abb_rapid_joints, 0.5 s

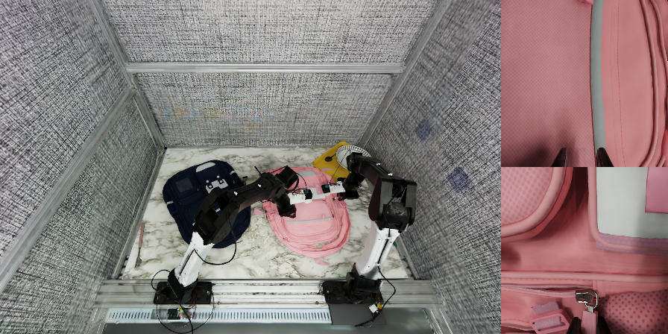R joints -10 119 89 -61 -5 -102, 381 -357 43, 0 8 -100, 100 3 0, 11. L joints -47 127 102 -46 25 29, 284 -115 74, -11 -50 -86, -98 -11 19, 21. Camera -127 65 886, 64 0 -77, 0 -100 0
T_ROB_R: MoveAbsJ [-10.1,119.0,88.6,-61.0,-4.6,-102.5], vmax, fine, tool0;
T_ROB_R: g_MoveTo 11.5;
T_ROB_L: MoveAbsJ [-47.1,127.4,102.4,-45.8,25.3,28.7], vmax, fine, tool0;
T_ROB_L: g_MoveTo 20.8;

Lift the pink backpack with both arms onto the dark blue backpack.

T_ROB_R: MoveAbsJ [-10.1,119.6,89.3,-62.5,-4.4,-102.3], vmax, fine, tool0;
T_ROB_R: g_MoveTo 0.0;
T_ROB_L: MoveAbsJ [-47.6,116.7,89.9,-41.3,17.5,1.7], vmax, fine, tool0;
T_ROB_L: g_MoveTo 20.3;
